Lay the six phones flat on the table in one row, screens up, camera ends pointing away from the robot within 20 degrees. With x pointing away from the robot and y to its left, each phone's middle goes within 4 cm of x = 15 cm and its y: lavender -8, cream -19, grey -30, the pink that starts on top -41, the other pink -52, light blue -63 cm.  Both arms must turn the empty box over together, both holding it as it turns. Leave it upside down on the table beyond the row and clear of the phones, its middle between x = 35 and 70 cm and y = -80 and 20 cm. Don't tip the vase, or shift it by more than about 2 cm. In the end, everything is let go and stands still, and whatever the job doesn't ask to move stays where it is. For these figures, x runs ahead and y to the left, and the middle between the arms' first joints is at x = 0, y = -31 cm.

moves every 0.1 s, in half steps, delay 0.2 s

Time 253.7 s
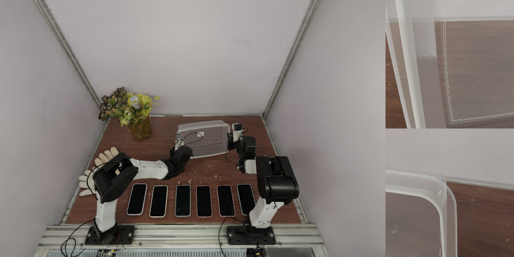C549 R546682402472524593596506528009 L478691389498542591600504500034

R504508499 L479416478374492490500
R500508497 L480436480405492492500
R498508497 L482462476438494493500
R495508496 L477498458460498502466
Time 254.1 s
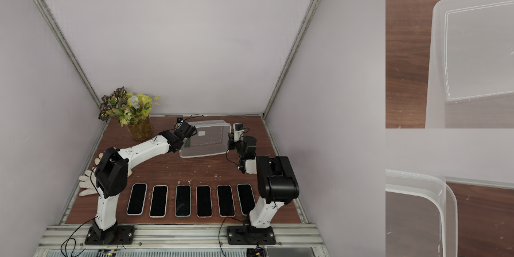C549 R548682402475524594597506525009 L479681394501576565600499500034

R493506498 L476518460476498508466
R492506496 L492512479487498502486
R500514497493500500492 L506496491494496492491
R500514497493500500492 L506496491494496492491
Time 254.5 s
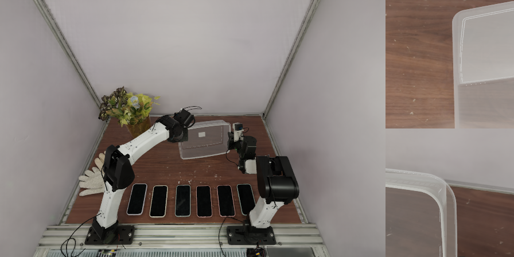C549 R547681402474522594596503526009 L476679391498587549600502501009

R500514497493502500492 L506496491494496492491
R500512497493500500526 L506496491495498494491
R500514497493502500526 L506496491495498494491
R502506499497502502520 L505496496498498494491
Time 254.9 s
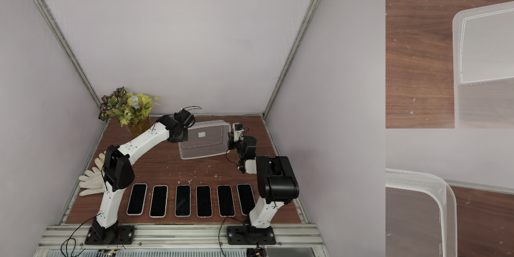C549 R547681402474523594596503526011 L476679391498588548600501502009

R502450516518502504500 L494490509507498502491
R504416526531504505500 L489488515510498507491
R503416528531504505500 L489488515510500507491
R505460504495502496500 L489488515510500507491
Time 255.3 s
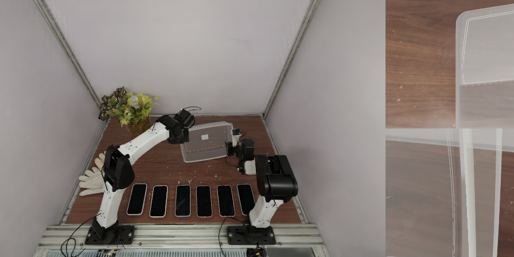C549 R547694398473539588596507526033 L478680388504591542600495503009

R506508478456500490500 L491492511508500507492
R507516448417496481500 L494492509506502505491
R508526422387494474500 L498494507
R505502429382492470500 L500496503
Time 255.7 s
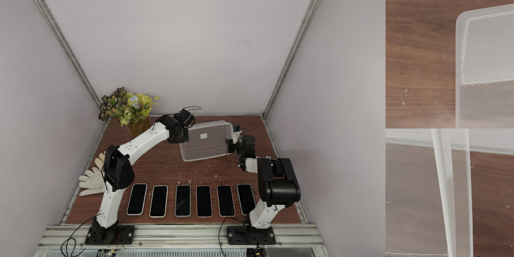C549 R547690399474546585597507525033 L477679389501590545600497504009

R506482434380492468500
R502480466407492474500
R502492489429494480500
R502518486453496487500
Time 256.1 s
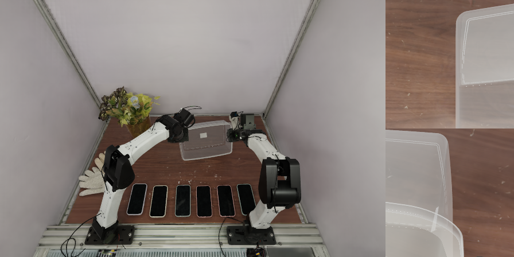C549 R548681399479574564597506524033 L477679390500589546600498503009

R501530484475496493500
R502530486488496497467
R499520498496496498467
R500518503496498498486
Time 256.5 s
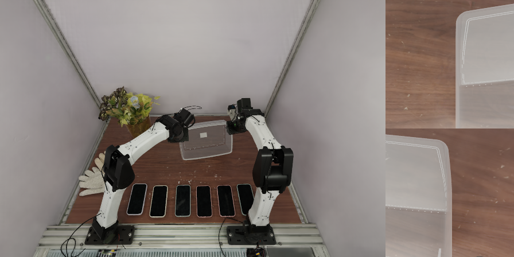C549 R548676401484588544597505524024 L477678390500589547600498503009

R492516503496500505491
R492514503496500505491
R492516503496500505491
R492508506499500506491 L499494498502498499492
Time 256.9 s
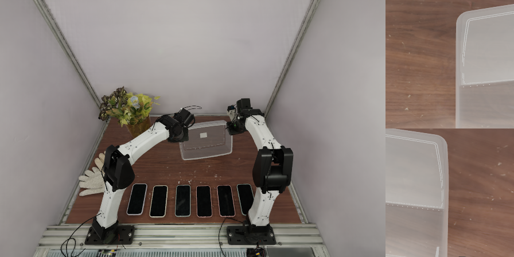C549 R548676400487589544597502526009 L477678390500588547600499502009

R493498508502500506491 L498486501
R493478518513500508491 L503470510513498498492
R493458528523500508491 L504452519523498498492
R493446542538500512491 L506440532536498498492
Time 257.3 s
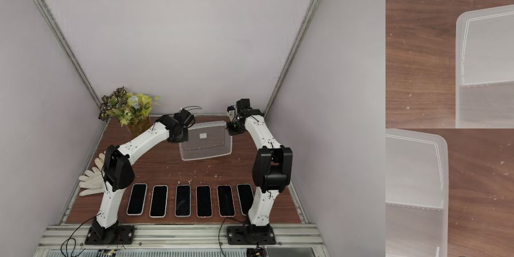C549 R548677400486589543596503526009 L477679390500589546600499502009

R494436549551500512491 L511434542549498499492
R496432552558502512491 L514434547556500499492
R494424559564500513491 L519432553562500497492
R494422564569500514492 L521430559566500496492
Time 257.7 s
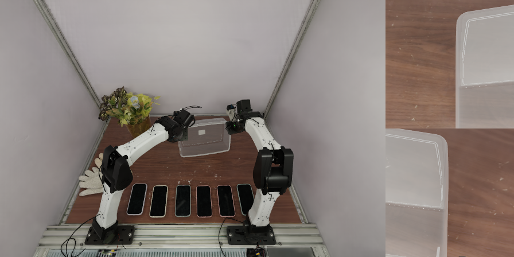C549 R547676404483584552596502528009 L475676393496583556600502504009

R497420567571500513492 L525430561566502496492
R498422566574500513492 L525432561569502496492
R500416567578500515492 L526430563571502495492
R500420562578498515492 L525434558571502495492
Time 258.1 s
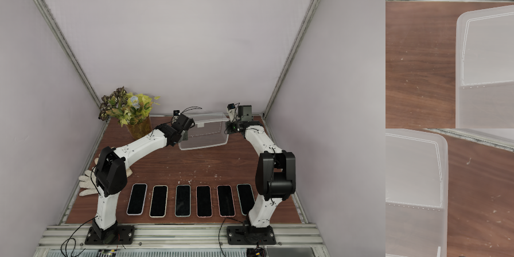C549 R546674410480569570596499528009 L474674399493567574600505505009

R501420559578498515492 L526434553571504495492
R498424556578496512492 L523440548571502495492
R496436552578496515492 L519450543569502496492
R496454545575496515492 L517466537566502496492
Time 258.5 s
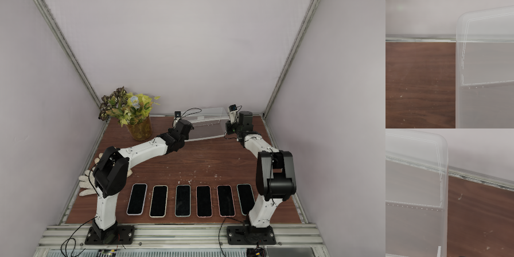C549 R546674416479550584596496527009 L475674405492548587600507506009

R503468538573498511492 L520486537564504496492
R508480529569500509492 L522506533561506495492
R509486523566500509492 L520512527558508495492
R506496515559500506492 L517522520551508495492
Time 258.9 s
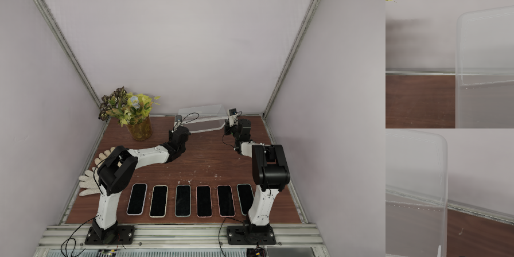C549 R545675422475525593596495527009 L473673410488522597599511510009

R506504508551500505492 L515530514545508497492
R507506502537500503492 L516532508532510496492
R504506499523500501492 L515532507522510496492
R503492498516500501492 L515516504515510497492
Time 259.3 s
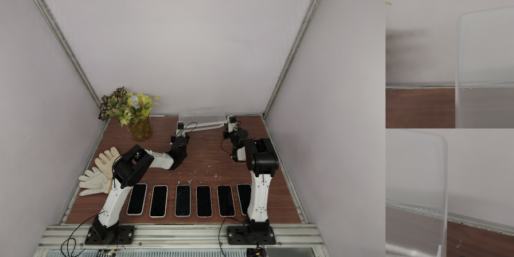C549 R545686427475505597596494526009 L474683414488502599598514512009

R503488498512498499492 L515512504509510496492
R503488498510500500492 L517510503506510495492
R503488498507498500492 L517510503505510496492
R503488498507498500492 L517508503505510496492
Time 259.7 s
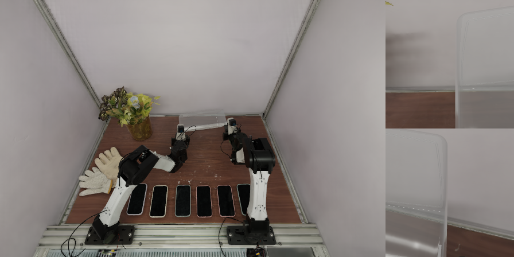C549 R545687427475499597597492525009 L474685414488497599598513513009

R502488499507500500492 L515510504505510496492
R502488499507500500492 L515508504505510496492
R503488500506500501492 L515506504503510498492
R502488499 L517502503502510499492
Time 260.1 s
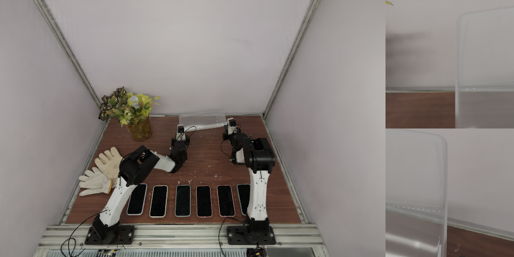C549 R545687427475499597596492525009 L474686414488496599598513513009

R502490499 L514500502500508500492
R500490500 L513500501500508500492
R499490498 L511502502500508500492
R499492498 L510502500500506500492
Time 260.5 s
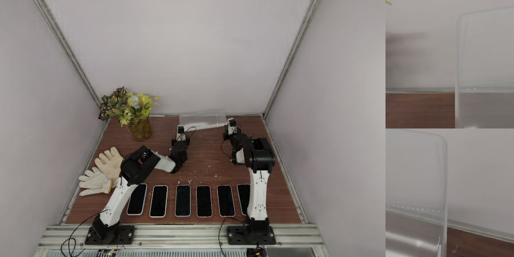C549 R546687427475498597597491524009 L475686414489495599599511512009

R497492500 L507502500
R497492500 L507502500
R497492500 L507502500
R497494500 L506502498
